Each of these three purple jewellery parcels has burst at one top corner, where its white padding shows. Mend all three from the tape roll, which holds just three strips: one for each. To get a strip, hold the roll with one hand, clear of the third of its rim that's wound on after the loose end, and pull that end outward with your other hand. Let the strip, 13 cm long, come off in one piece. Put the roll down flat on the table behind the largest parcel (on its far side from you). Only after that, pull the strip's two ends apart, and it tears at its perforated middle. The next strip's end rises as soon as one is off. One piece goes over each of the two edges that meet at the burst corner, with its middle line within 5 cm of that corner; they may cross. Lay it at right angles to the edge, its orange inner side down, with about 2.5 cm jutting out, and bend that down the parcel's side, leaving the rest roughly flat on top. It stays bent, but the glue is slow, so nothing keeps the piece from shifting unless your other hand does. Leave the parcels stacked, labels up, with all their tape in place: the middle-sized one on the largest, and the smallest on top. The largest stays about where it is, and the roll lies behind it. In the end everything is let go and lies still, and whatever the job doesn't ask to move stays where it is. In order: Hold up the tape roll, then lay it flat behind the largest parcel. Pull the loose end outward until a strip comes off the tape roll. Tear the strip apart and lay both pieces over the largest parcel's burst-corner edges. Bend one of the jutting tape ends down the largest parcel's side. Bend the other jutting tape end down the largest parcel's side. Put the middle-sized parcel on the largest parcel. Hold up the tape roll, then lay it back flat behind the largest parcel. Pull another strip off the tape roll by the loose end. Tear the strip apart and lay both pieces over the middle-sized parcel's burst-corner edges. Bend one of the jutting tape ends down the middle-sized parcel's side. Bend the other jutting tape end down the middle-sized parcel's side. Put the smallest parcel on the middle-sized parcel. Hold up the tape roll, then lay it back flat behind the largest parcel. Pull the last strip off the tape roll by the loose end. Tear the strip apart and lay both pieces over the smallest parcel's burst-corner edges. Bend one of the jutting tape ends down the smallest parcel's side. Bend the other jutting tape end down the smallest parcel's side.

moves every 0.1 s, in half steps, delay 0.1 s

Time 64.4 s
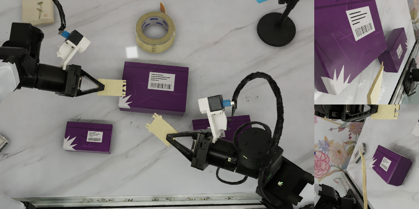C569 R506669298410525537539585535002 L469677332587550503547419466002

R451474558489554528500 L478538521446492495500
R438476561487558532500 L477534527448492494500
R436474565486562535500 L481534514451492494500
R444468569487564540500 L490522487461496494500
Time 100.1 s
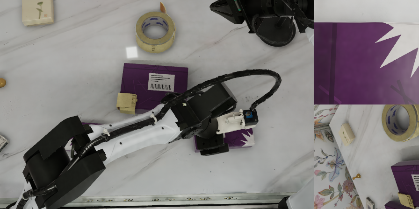C569 R530640361434563540551577462000 L544700309552585503508499400078

L463340527507510500490
L428346544508514501490
L432376536506512501490
L415388540506514501490
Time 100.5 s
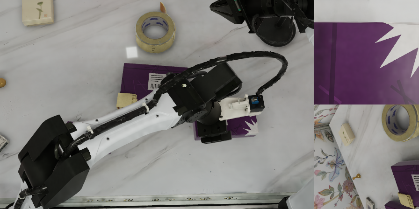C569 R530640361434563540551577462000 L541686315551586504506502400078

L418410533503516500490
L416418535502516499490
L417418542502514496490
L439420525504512492490
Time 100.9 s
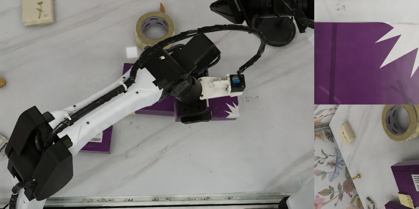C569 R530640361434563540551577462000 L528681325546589503504501400078

L442424523504514489490
L441430524504514489490
L433434530502514489490
L443434527503512490490
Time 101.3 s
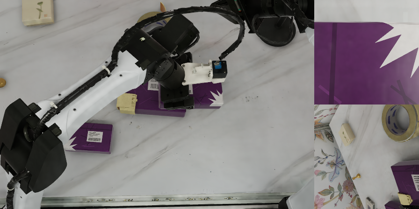C569 R530640361434563540551577462000 L520679331546589502501501400078

L444442529503512488490
L447452526503514488490
L440466530499516488490
L448468524498512491490
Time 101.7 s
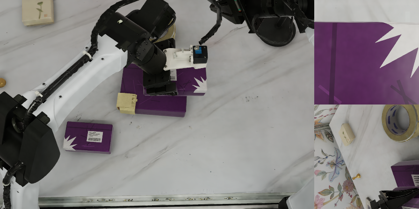C569 R530640361434563540551577462000 L511678338548588502500502400078

L457480519497514490490
L472492509496514491490
L479498505496516491490
L479496505496512491490
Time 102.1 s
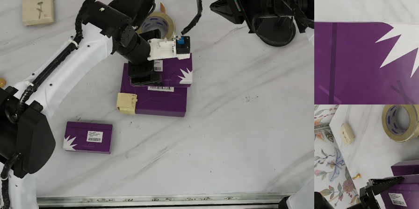C569 R530640361434563540551577462000 L504679344549587501497502400078

L481490504496510491490
L486482501497510490490
L492482496497508490490
L497486492496508491490
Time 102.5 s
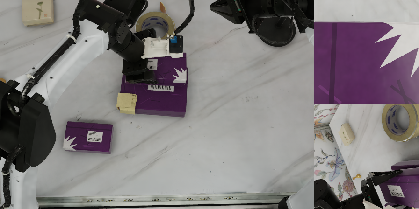C569 R530640361434563540551577462000 L501682347550587499495502400078

L498490491497506492490
L498496491497506492490
L497496490497506492490
L497490490497504492490
